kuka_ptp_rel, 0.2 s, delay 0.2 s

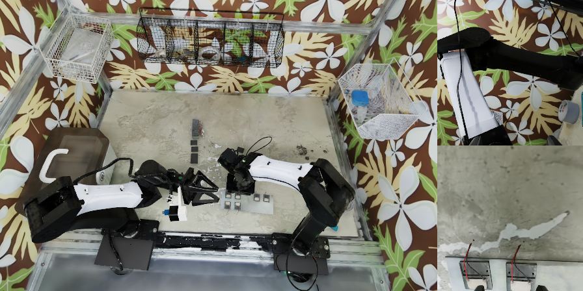R joints 52 96 55 -43 1 54, 177 -71 38, 5 7 -100, -2 -100 -7, 34. L joints -52 62 14 65 52 62, 69 8 274, -25 -95 17, -30 -9 -95, 43. Camera -169 -16 926, 52 3 -85, 9 -100 2

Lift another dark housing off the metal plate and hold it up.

R: PTP_REL {A1 -0.22, A2 0.21, A3 0.05, A4 -0.11, A5 -0.15, A6 -0.26}
R: GRIP(32.9)
L: GRIP(43.5)
